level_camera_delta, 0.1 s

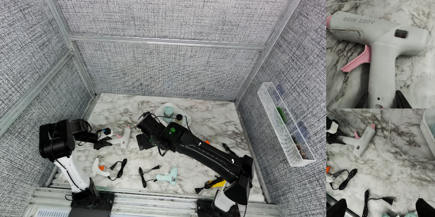R -51 627 351, -32 82 47, 90 10 42, 85. L -314 853 448, 71 68 15, 19 2 -98, 33. Camera 879, 2 76 65, 100 -2 0

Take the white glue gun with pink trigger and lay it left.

R500500500500500500501 L499501497497498500467
